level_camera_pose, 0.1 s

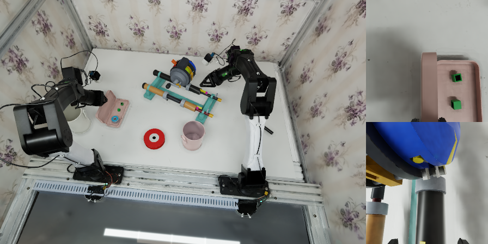R 119 740 644, -79 62 2, 40 49 77, 46. L -357 755 547, 25 84 48, 96 -18 -20, 14. Camera 839, 2 87 50, 100 -2 0
R530685411421562502540549577046 L411689387525584548596482480014

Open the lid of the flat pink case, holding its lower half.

R529687410422562502541549577045 L411689386526585547596482481007
